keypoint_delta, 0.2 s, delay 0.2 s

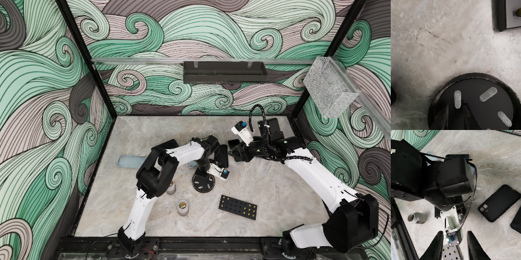R 156 670 448, -69 65 31, 63 34 70, 30. L 67 884 440, 23 97 -10, -43 1 -90, 20. Camera 908, 0 77 64, 100 0 0

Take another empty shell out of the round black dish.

R500500500497498497503501504 L499503499496500495499501503
